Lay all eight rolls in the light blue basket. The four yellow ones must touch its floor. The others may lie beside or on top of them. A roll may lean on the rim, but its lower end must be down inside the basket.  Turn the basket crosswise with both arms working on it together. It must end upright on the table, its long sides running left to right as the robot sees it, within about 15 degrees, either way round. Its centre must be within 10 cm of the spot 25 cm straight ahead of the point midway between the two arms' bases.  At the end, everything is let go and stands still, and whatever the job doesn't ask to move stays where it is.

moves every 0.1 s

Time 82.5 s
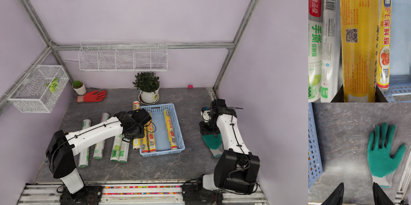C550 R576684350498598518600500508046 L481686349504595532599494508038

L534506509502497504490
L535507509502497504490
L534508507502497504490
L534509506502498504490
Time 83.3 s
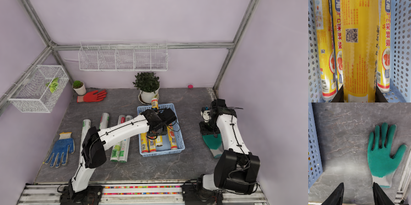C550 R576684350498598518600500508046 L511686353508593536599488508038

L530518502502498506490
L527525499502498507490
L514539495498498508490
L501549493495498508490
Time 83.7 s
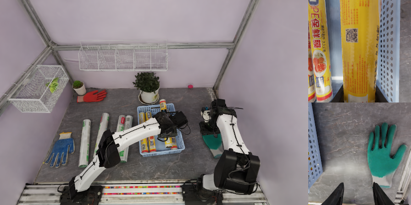C550 R576684350498598518600500508046 L523690352508593537599488507038

L492552496492497507490
L493551499490498505490
L497547502489498503490
L498543504491499503490
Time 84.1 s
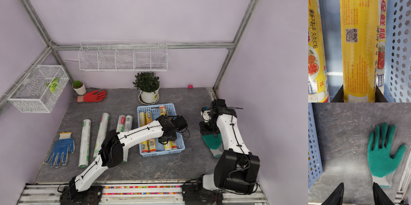C550 R576684350498598518600500508046 L522701351505595530599492509038

L499537504493499503490
L502529503496499502490
L503523503497500501490
L502520503
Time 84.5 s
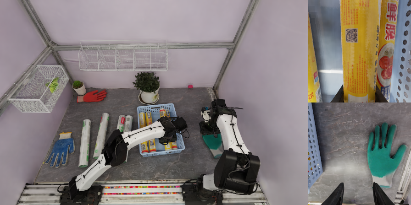C550 R576684350498598518600500508046 L523707351504596527599493510038

L501521503
L500520503497499502490
L501518503498499502490
L502519502497499503490
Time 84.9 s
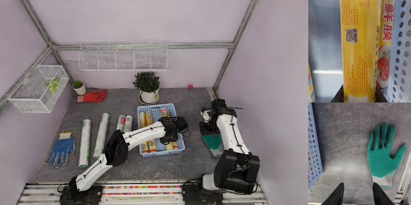C550 R576684350498598518600500508046 L526707352507596527599490510038

L499519501497499504490
L496520499497500505490
L491521497496500506490
L490521497496500506490
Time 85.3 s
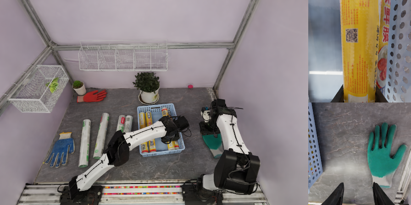C550 R576684350498598518600500508046 L528707353508596528599489510038

L490521497496500506490
L490521497496500506490
L490520497496500506490
L491520497497500506490
L492519497497500505490
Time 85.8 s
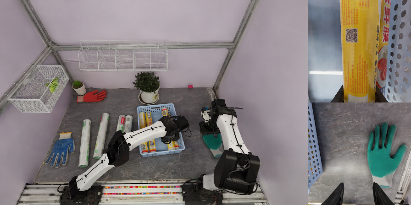C550 R576684350498598518600500508046 L528707353508596528599489510038

L487507496497499505490
L482494495497500505490
L471496494497500505490
L462498493497500505490
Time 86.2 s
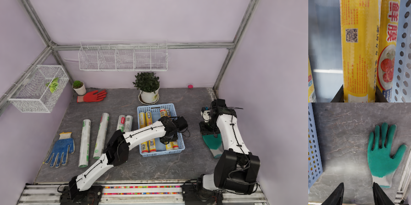C550 R576684350498598518600500508046 L522710352502597525599495511038

L471502496
L492496503502500495490
L508492506503500492490
L510494505503500493490
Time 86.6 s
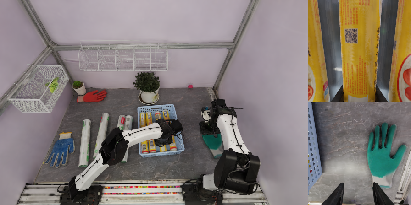C550 R576684350498598518600500508046 L516714350498597523599499511038

L514492505502500494490
L516492505502500496490
L517492505502500497490
L513492503502500497490
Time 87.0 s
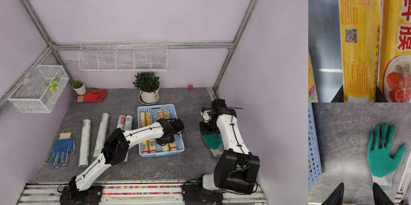C550 R576684350498598518600500508046 L520714352502597524599495511038

L509492501
L509492500
L513491501
L514492500
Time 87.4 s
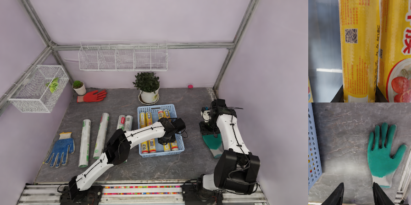C550 R576684350498598518600500508046 L522714353502597524599496511038

L510492498
L506492497
L503492497
L504492499
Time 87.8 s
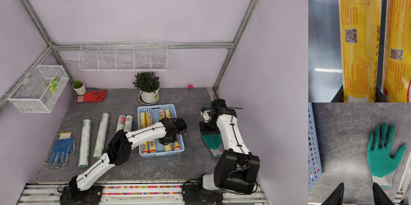C550 R576684350498598518600500508046 L523714353502597524599496511038

L504492499
L505492500
L504493500
L503493501
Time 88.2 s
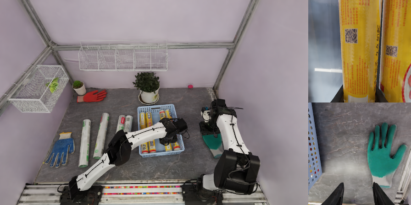C550 R576684350498598518600500508046 L524714352502597524599495511038

L501495501
L500496501
L500496501
L500496501
L500496501
L500496501
L500496501
L500496501
L500496501
L500497501
L500497501
L500497501
L500497501
L500497501
L500497501
L500498501
L500498501
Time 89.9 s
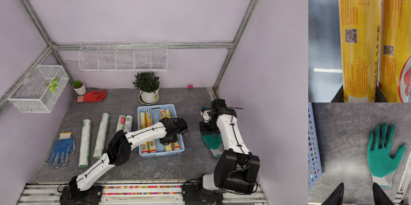C550 R576684350498598518600500508046 L524713352503597525599494511038

L499499501
L499500501
hold
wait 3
L500501500500500501514
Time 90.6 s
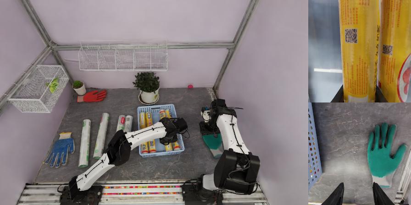C550 R576684350498598518600500508046 L524712352503597525599494511038

L500501500500500501508
L500501500500500501507
L499504499
L499505498
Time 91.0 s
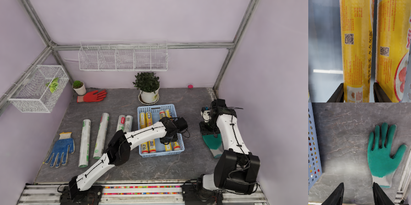C550 R576684350498598518600500508046 L525711353504596526599493511046

L499505498
L499505498
L499496498
L499487498
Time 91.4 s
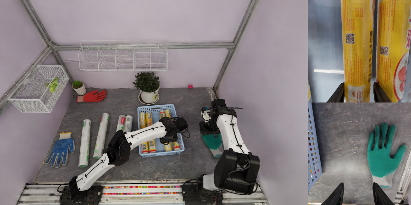C550 R576684350498598518600500508046 L524711353503597526599494511046

L499464499500500494500
L498447498500500488500
L496448496499501487500
L500451497499501486500
